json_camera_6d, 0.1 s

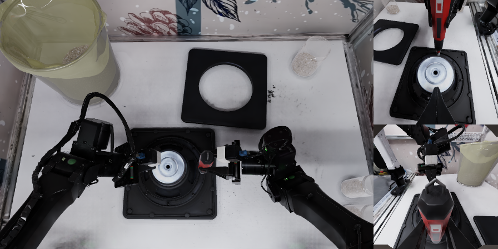R 46 96 688, -98 1 19, 5 -94 33, 32. L -96 113 717, 74 16 65, 9 94 -33, 0. Camera 848, -1 -31 -95
{"right": {"position": [0.046, 0.096, 0.688], "rotation": [-0.188, -0.338, -0.922, 0.053, -0.941, 0.334], "gripper": 0.032}, "left": {"position": [-0.096, 0.113, 0.717], "rotation": [0.668, -0.305, -0.679, 0.089, 0.938, -0.334], "gripper": 0.000}}

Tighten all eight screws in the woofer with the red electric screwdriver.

{"right": {"position": [0.050, 0.106, 0.712], "rotation": [-0.223, -0.413, -0.883, 0.090, -0.911, 0.403], "gripper": 0.000}, "left": {"position": [-0.095, 0.113, 0.717], "rotation": [0.667, -0.304, -0.680, 0.088, 0.939, -0.334], "gripper": 0.000}}
